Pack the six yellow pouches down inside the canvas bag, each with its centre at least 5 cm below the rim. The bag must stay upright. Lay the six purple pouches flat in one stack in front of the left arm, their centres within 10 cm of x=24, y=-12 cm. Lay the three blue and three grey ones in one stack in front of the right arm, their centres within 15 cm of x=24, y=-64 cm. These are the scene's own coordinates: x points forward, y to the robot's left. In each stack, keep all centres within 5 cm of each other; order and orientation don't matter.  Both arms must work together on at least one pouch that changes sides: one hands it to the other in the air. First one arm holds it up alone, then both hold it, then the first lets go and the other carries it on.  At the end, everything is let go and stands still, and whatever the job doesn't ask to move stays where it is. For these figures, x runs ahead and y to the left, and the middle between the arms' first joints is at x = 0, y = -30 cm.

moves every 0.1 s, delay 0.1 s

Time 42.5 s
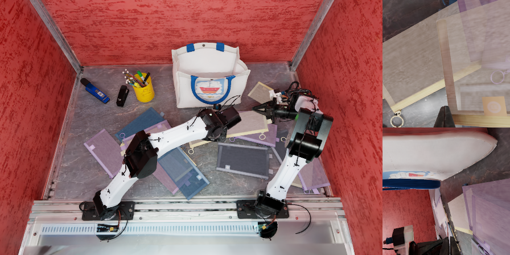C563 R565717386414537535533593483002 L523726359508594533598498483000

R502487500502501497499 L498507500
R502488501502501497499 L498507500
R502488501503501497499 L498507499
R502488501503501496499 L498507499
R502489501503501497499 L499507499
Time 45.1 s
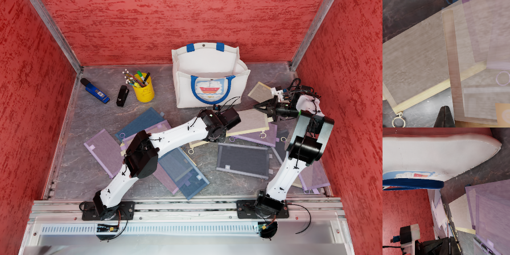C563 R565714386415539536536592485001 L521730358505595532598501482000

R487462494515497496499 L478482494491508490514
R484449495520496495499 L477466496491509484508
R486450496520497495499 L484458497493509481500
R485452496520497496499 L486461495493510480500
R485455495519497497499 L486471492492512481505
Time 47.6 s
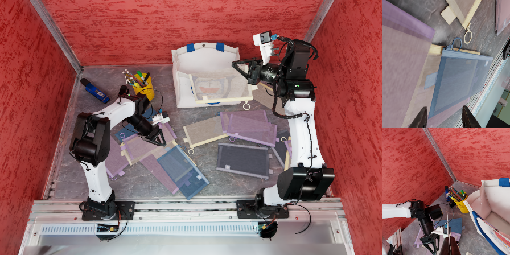C563 R531641384414518548550544575001 L466733349558569457558428462037

R484465532523501494499 L500487491495504489500
R486465532523501494499 L506481494498502491500
R486471537524501494499 L507482496497500493500
R487476541525501494499 L507483497497499494500
R489479540524501495499 L506483498497498494500
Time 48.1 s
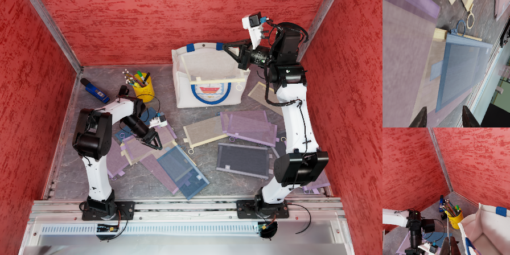C563 R523633395413513548549524583001 L464733347559565453552424461037

R490486543524501495499 L505486498497498495500
R492489544525500495499 L504490497498499497500
R493488541525500495499 L502493499
R494492541525500495499 L501495500
R494495539525500495499 L500497501
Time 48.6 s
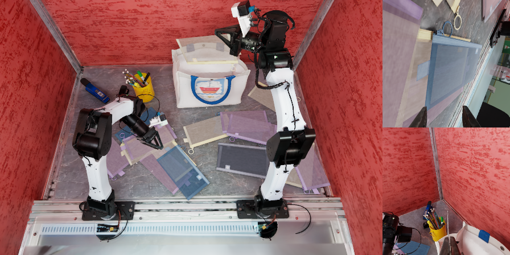C563 R519635412412508547547504588001 L466730347563561451550421465037

R495494533523500496499
R497495526520500496499
R497507517513500493499
R496517510508501490499
R496520506504501491499
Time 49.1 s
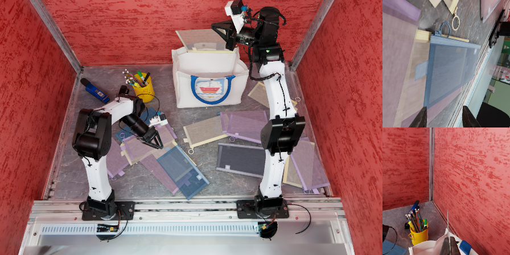C563 R517639421412507546545487588001 L466730347563561452549421464037

R495530507500501490499
R496539509498502488499
R498538511497503489499
R498543512496503488499
R498544511496503487499
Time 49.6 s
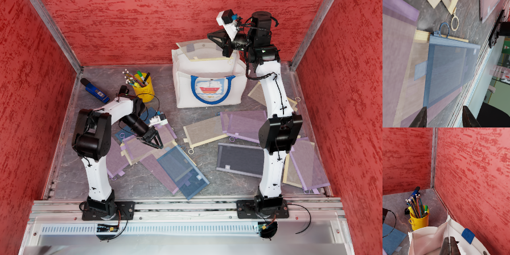C563 R515652421413520544542486590001 L466730347563561452549421464037

R499536510498502489499
R498538509498502488499
R498540509498502487499
R498534509499502488499
R498533509498502489499
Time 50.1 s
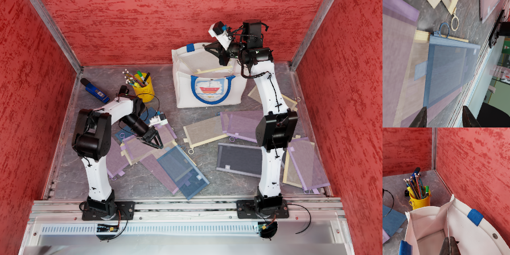C563 R513667422416535542540487591001 L466730347563561452549421464037

R500531509498502489499
R500528509499502490499
R500525509499501491499
R501518508500501493499
R501514508501501495499
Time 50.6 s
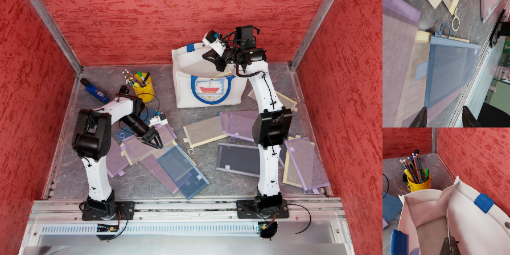C563 R511677423420546540539488591001 L466730347563562452550421463037

R501512506501501495499
R501511506501501496499
R500513507500501496499
R500514507500501496499
R500515508500501496499
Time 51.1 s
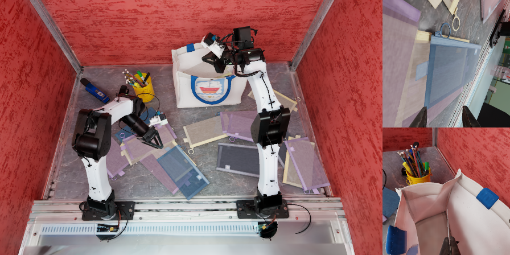C563 R511681422422549539538487592001 L466730347563562452550421464037

R500512507501501496499
R501508507501501497499
R501505507502501498499
R501503507
R501502507
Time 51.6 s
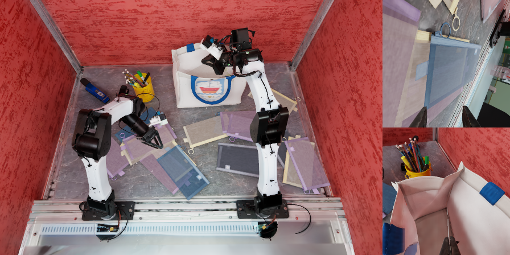C563 R511684423424552539538487592001 L466730347563562452550421464037

R501502507
R501502507
R501502506
R501500505
R500497504
R500496503
R500497502
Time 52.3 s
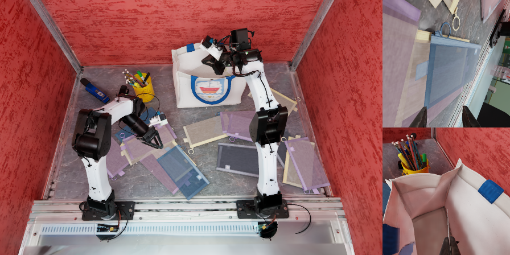C563 R511684424424552540539486591001 L466730347563562452550421464037

hold
hold
hold
hold
hold
R500501499499500500523
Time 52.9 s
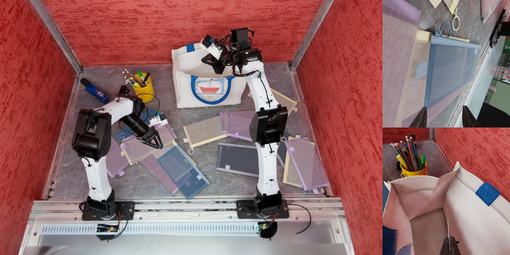C563 R511684424424551541539485591001 L466730347563562452550421464037

R500501499499500500523 L499500501
R510495495499501500523
R521490492499501500508
R530483485499501500507
R538472478
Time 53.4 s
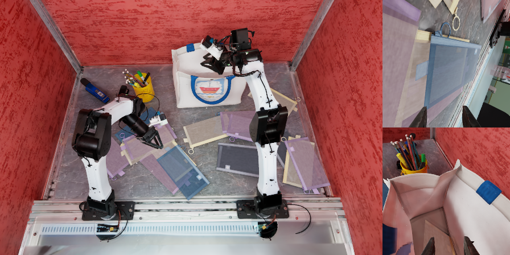C563 R514685424425553540539486591031 L466730347563562452550421464037

R540463473
R525467460501495498500
R508479449501491495500
R498489454499491495500
R494497453499490494500
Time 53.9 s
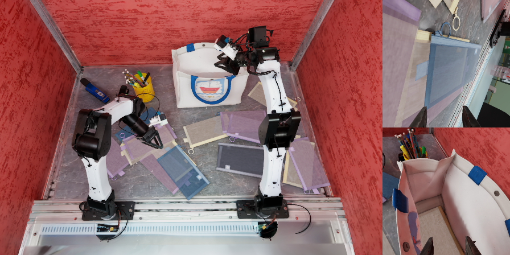C563 R525679415427556540537483591033 L466730347563562452550421464037

R494500452499490492500
R495505444499490490500
R497498456500492492500
R498497456501492492495
R498500456502492491495
